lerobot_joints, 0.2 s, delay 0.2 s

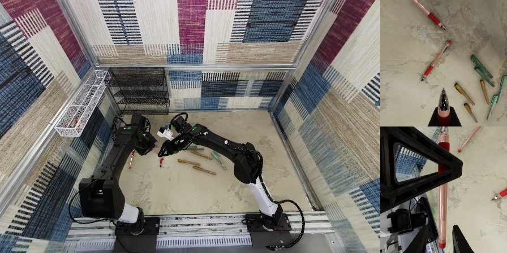R joints 49 131 120 -42 -44 23, 286 195 173, -24 78 -57, 54 -38 -75, 28. L joints -4 85 74 -59 10 -47, 329 250 171, 31 -19 -93, 60 -73 34, 9. Camera -119 58 888, 63 -1 -78, -3 -100 -1
{"right_j1.pos": 49.0, "right_j2.pos": 130.9, "right_j3.pos": 119.8, "right_j4.pos": -41.9, "right_j5.pos": -44.1, "right_j6.pos": 22.7, "right_grip.pos": 30, "left_j1.pos": -4.2, "left_j2.pos": 84.8, "left_j3.pos": 74.4, "left_j4.pos": -59.3, "left_j5.pos": 9.5, "left_j6.pos": -47.0, "left_grip.pos": 10}

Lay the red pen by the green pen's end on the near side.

{"right_j1.pos": 43.1, "right_j2.pos": 120.5, "right_j3.pos": 111.7, "right_j4.pos": -43.1, "right_j5.pos": -39.4, "right_j6.pos": 12.7, "right_grip.pos": 41, "left_j1.pos": -2.4, "left_j2.pos": 84.1, "left_j3.pos": 73.7, "left_j4.pos": -60.0, "left_j5.pos": 8.6, "left_j6.pos": -53.2, "left_grip.pos": 0}
